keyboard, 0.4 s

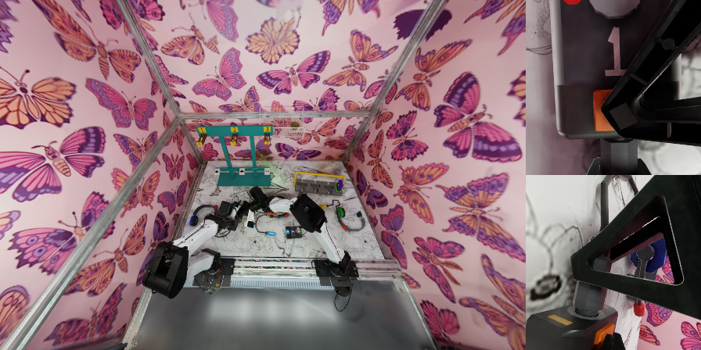R -170 828 377, -88 43 -18, -43 -90 -8, 0. L -193 853 333, 13 92 36, 94 0 -34, 19. Camera 872, -2 78 63, 100 2 0

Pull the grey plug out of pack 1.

R> a7 r15 s4 i1 q1 j2 L> a4 r7 s10 i3 l1 x11
